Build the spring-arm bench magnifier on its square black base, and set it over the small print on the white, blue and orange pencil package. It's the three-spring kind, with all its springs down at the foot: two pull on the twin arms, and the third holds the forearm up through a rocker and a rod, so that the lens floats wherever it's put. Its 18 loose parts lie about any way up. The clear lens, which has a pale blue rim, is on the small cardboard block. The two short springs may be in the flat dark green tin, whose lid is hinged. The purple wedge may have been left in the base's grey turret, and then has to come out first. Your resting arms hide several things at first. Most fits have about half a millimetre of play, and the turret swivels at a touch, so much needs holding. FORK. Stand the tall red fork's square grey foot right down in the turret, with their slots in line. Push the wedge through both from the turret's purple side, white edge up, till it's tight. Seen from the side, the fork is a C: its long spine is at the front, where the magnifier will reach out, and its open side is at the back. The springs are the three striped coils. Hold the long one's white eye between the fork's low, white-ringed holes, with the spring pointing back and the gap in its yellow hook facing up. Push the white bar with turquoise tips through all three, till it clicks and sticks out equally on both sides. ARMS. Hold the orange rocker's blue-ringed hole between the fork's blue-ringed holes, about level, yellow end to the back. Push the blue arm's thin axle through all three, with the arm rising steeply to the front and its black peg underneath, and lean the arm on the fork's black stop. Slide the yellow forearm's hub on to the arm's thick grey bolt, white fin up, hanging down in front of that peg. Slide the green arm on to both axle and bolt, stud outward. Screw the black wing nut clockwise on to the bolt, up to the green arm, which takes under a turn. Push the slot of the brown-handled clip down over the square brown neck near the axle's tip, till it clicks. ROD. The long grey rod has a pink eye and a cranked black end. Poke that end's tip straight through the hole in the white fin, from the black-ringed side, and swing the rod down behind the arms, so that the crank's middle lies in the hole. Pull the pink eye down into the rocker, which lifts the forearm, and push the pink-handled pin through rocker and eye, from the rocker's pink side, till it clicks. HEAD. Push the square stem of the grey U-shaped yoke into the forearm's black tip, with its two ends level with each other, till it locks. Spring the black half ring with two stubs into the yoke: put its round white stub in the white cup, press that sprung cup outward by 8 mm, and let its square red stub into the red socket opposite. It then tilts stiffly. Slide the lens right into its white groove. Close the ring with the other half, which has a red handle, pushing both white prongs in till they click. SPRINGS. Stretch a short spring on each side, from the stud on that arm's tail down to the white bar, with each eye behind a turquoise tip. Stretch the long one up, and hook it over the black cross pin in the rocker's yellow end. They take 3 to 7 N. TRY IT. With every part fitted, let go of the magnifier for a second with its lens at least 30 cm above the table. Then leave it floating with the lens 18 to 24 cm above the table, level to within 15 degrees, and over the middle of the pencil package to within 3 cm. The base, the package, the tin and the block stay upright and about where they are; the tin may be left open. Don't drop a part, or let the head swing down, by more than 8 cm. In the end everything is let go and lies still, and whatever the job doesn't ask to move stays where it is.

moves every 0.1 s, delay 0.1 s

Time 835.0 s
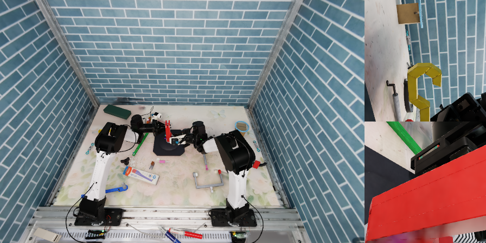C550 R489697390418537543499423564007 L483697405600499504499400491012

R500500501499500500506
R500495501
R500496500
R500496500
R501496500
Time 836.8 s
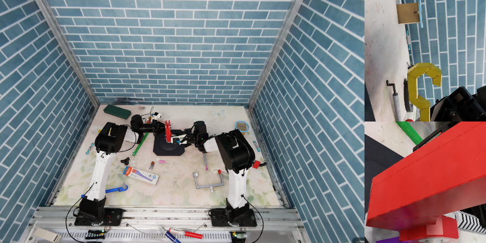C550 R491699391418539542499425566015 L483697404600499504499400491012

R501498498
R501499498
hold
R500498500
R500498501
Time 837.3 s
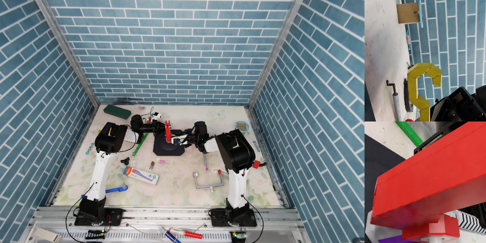C550 R491699391417538542498424565015 L483697404600499504499400491012

R500498500
R500498500
R500498500
hold
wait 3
R500501500500500500484
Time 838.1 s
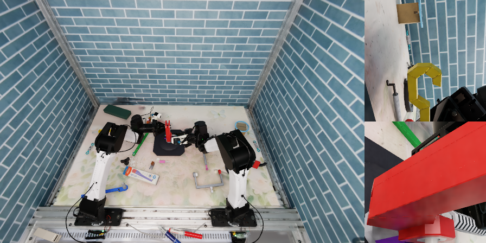C550 R491698391417537542499424565015 L483697404600499504499400491012

R500501500500500500484
R500501500499500500494
R500501500499500500494
R500501500499500500494
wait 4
R498501500
R495501499
R493501499
R493501500
R492501501
R490501501
R490501501
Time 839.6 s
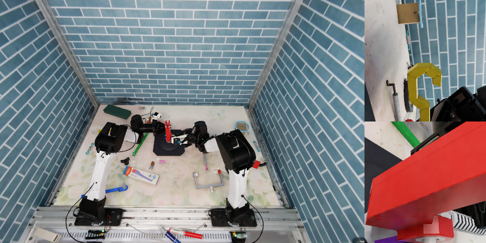C550 R491698391417537542499424565006 L483697404600499504499400491012

R491501501
R491501501
R491500501
R491501501
R491501501
R493501501
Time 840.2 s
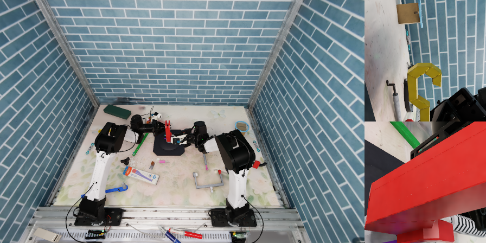C550 R490698391418537543499424565006 L483697404600499504499400491012

R496501501
R498501501
hold
hold
hold
hold
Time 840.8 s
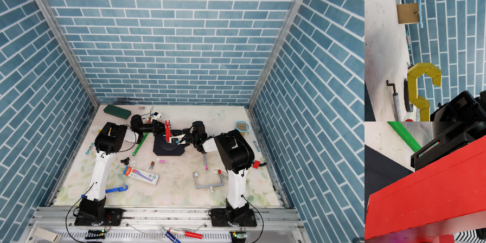C550 R489698391418538542499424565006 L483697404600499504499400491012

hold
hold
hold
R501501501500500500514
R501501501500500500509
R501501501500500500506
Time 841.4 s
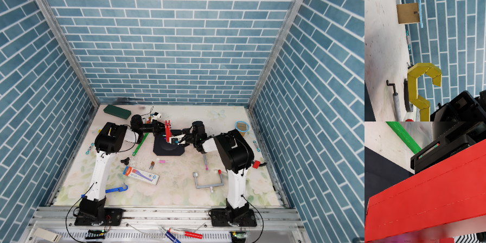C550 R489698391417537542499424565012 L483697404600499504499400491012

hold
R501497501
R501498500
R501498501
R510498501
R518498502
R516498500
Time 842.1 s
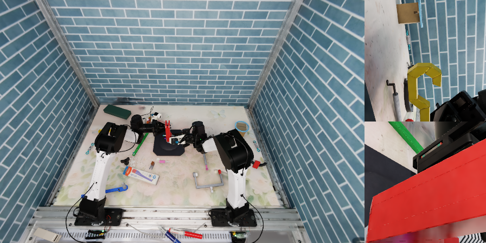C550 R489699391417537542499424565015 L483697404600499504499400491012

R519499499
R516500494
R516500493
R512500491
R511499492
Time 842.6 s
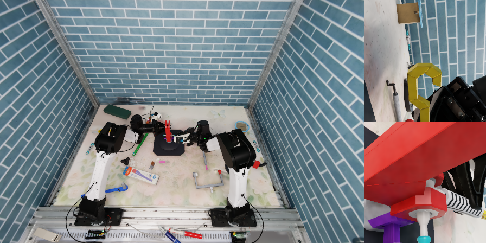C550 R495699393417536543500424565015 L483697404600499504499400491012

R510499491
R512499491
R513499491
R513499491
R510499491
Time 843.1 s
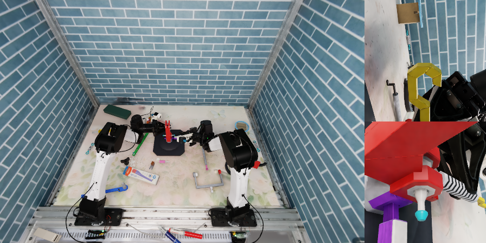C550 R499698393417536543500424564015 L483697404600499504499400491012

R507500490
R504500490
R503500490
R503500490
R503499491
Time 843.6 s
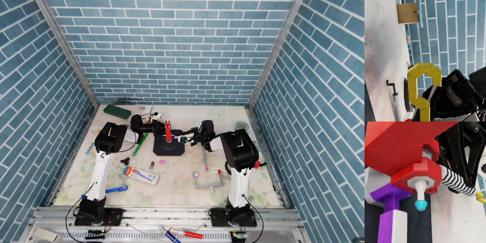C550 R500698393417536543500423564015 L483697404600499504499400491012

R503499493
R502500496
R502502498
R501503498
hold
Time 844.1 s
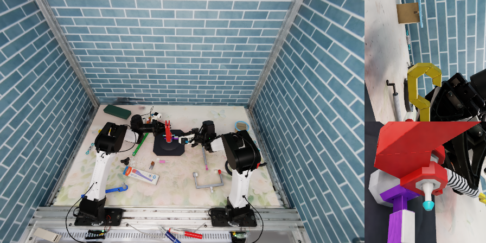C550 R501698391417537542499424565015 L483697404600499504499400491012

hold
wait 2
L498500500500495500490
L496500500500490500490
L494499499500485500490
L493499499501483499490
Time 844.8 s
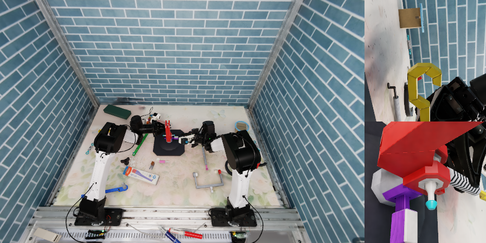C550 R501698391417537541499424565015 L482697404600499510500400493012

L493498498503483499490
L493497498504483499490
L493497498503483500490
L493497497503483500490
L495497498503488500490
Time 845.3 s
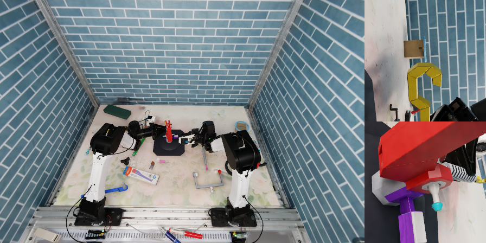C550 R501698391417537541499424565015 L479697404595499532501400495012

L498497498504493500490
L500497499504498500490
L500497499503499500490
L500497499503499500490
L500497499503499500490
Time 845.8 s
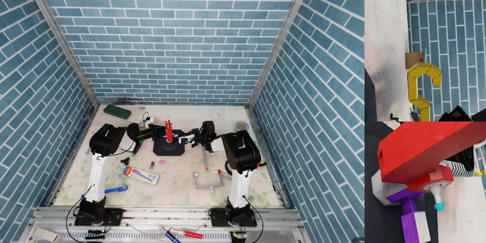C550 R501698391417537541499424565015 L478697404592499539502400494012

L500498499503499500490
L501498499
L501498499
hold
hold
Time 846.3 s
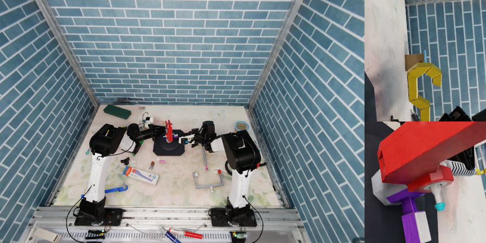C550 R501698391417537541499424565015 L478697404592499540502400492012

hold
L501499499500500500514
L501499499500500500512
L501499500500500500510
L495496505
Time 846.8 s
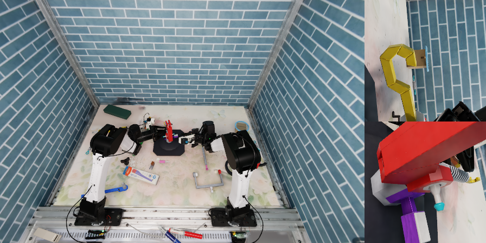C550 R501698391417537542499424565015 L480698402592499538502400492023

L493495507
L493496507
L485496502
L476496498
L468496494
L467496491
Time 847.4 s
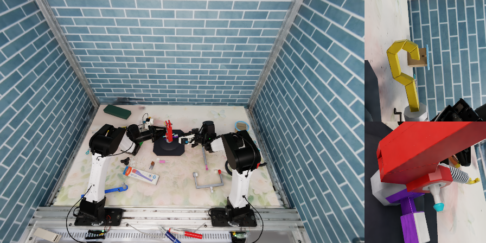C550 R501698391417537542499424565015 L476698401592500538503400493023

L479494494503498500518
L491494497504498501518
L499492500505498502510
L499493502505497503500
L499495503504496503500
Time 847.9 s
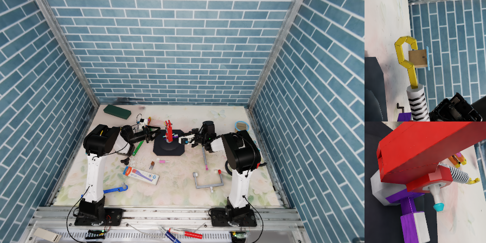C550 R501698391417537542499424565015 L469696400592500540504401491040

L499499503502495503500
L499501504501495503500
L499502504501495504500
L499501504501494504500
L500501504501494504500
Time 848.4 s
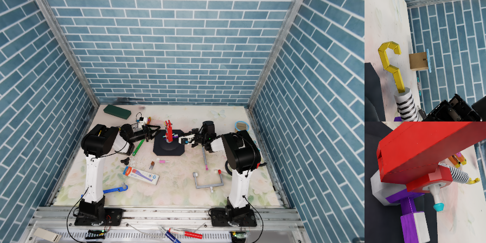C550 R501698391417537542499424565015 L469694400591500541507401486040

L500501504501494504500
L500502504501495504500
L499502504501495504500
L499502504501495504500
L499502503501494504500
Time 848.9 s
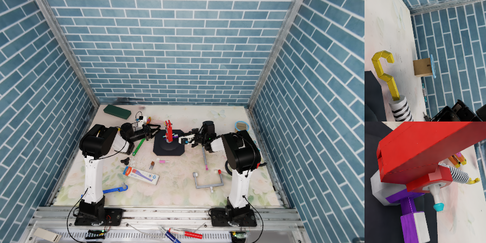C550 R501698391417537542499424565015 L469693401590502545511402483040

L499503503501494505500
L498503503502493506500
L498503505502493507500
L497504505503492508500
L497504505503492510500
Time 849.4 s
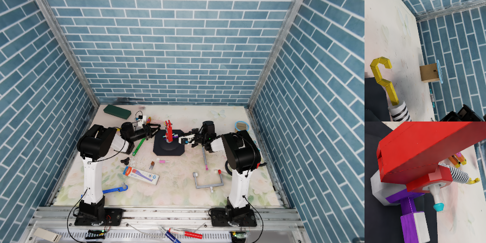C550 R501698391417537542499424565015 L469692402587506548517403480040

L496504504504491511500
L496503503504491513500
L495503503505491514500
L494504502505491515500
L493507501505491517500
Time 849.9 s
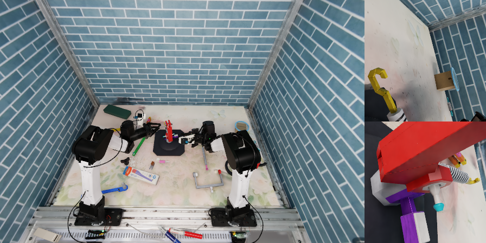C550 R501698391417537542499424565015 L469690403583512555530408475040

L492509500505491518500
L491510498505491521500
L489511497505491523500
L487511494505492525500
L485512492506492527500
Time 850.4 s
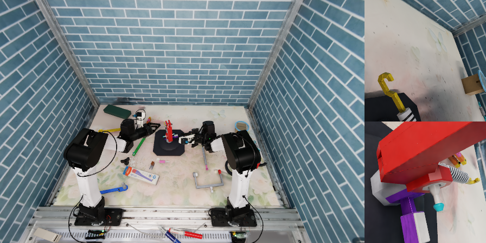C550 R501698391417537542499424565015 L467689402575523562550419470040

L483513489505493529500
L482514487505494530500
L482516484503495529500
L482517482502496529500
L485521480499498526500
